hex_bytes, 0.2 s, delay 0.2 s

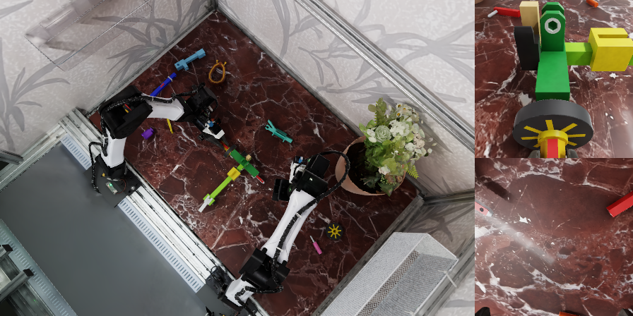R 171 1040 101, -10 100 1, 98 9 -17, 83. L -51 1126 296, 67 34 -65, -69 -2 -72, 16. Camera 1166, 0 98 21, 100 0 0

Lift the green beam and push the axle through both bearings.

7E688283E7347C299C1AE7F87F28038187977DFFFF
